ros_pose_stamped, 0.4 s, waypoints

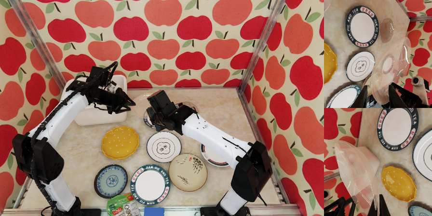R 348 -14 228, 61 36 -70, -61 -35 -71, 4. L 390 85 247, 26 -66 -70, 23 -67 71, 33. Camera -140 -54 858, 64 0 -76, -1 -100 -1
right_pose: {position: {x: 0.3477, y: -0.0137, z: 0.2278}, orientation: {x: -0.799, y: 0.461, z: -0.190, w: 0.335}}
right_gripper: {position: 0.0043}
left_pose: {position: {x: 0.3899, y: 0.0847, z: 0.2471}, orientation: {x: 0.909, y: 0.157, z: 0.079, w: 0.378}}
left_gripper: {position: 0.0331}

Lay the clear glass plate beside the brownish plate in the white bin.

right_pose: {position: {x: 0.3481, y: -0.0134, z: 0.2290}, orientation: {x: -0.800, y: 0.460, z: -0.191, w: 0.334}}
right_gripper: {position: 0.0000}
left_pose: {position: {x: 0.3917, y: 0.0828, z: 0.2312}, orientation: {x: 0.911, y: 0.173, z: 0.067, w: 0.367}}
left_gripper: {position: 0.0283}
